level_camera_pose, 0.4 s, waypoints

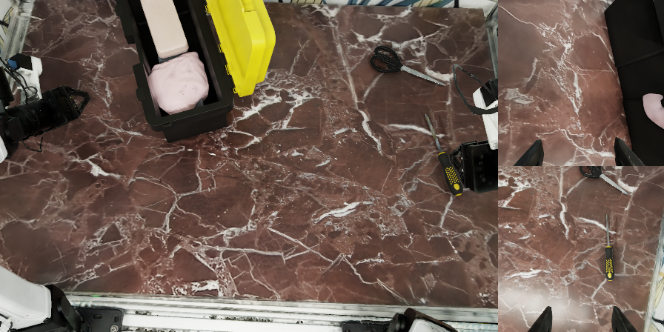R 339 641 247, -8 87 48, 98 -1 18, 52. L -360 809 429, 36 68 64, 85 -52 8, 60. Camera 891, -1 94 34, 100 1 0
R585660312492587548598499518052 L410702357536568564585448508060

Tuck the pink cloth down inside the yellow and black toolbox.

R585660312491587548598500518052 L439678359549574545566434536060
